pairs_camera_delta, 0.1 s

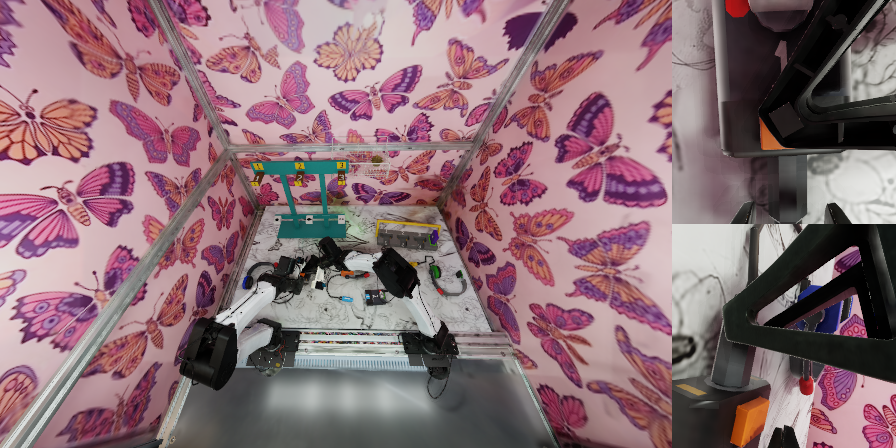R -151 218 876, -88 41 25, -45 -49 -74, 0. L -174 274 862, 17 30 94, 94 25 -25, 35. Camera 872, -2 -63 -78

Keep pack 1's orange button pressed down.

R: position x=+1 y=+12 z=+7 rotation rx=-1.1 ry=-0.5 rz=-1.4 | L: position x=+2 y=+5 z=+12 rotation rx=+0.9 ry=-0.3 rz=-0.2 grip=+1
